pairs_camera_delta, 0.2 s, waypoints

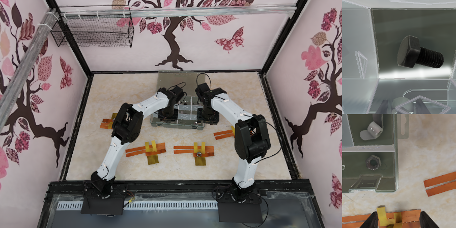R 178 43 1019, 4 47 88, 99 8 -9, 45. L -13 40 1122, 1 49 87, 99 9 -6, 28. Camera 995, -2 -53 -85

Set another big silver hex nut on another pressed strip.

R: position x=+0 y=+0 z=+0 rotation rx=+0.5 ry=-0.2 rz=-0.2 grip=+1 | L: position x=+0 y=+1 z=+1 rotation rx=+0.1 ry=+0.4 rz=+0.0 grip=-18
